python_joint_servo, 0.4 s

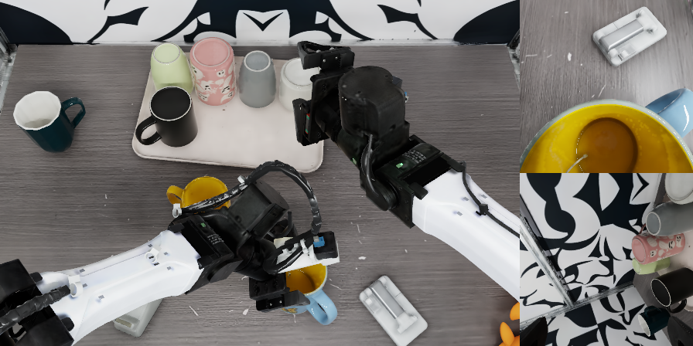R joints 32 93 72 1 7 101, 445 -51 286, 86 39 -33, -36 0 -93, 93. L joints -49 99 59 -18 26 31, 205 -50 88, -4 -64 -76, -100 -2 7, 85. Camera 1 19 860, 45 -1 -89, -1 -100 0
right.servo_j([0.564, 1.618, 1.256, 0.023, 0.125, 1.761])
right.gripper.move(0.093)
left.servo_j([-0.853, 1.723, 1.025, -0.306, 0.456, 0.536])
left.gripper.move(0.085)

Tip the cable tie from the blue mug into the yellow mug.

right.gripper.move(0.094)
left.servo_j([-0.730, 1.542, 0.952, -0.205, 0.621, 0.214])
left.gripper.move(0.068)
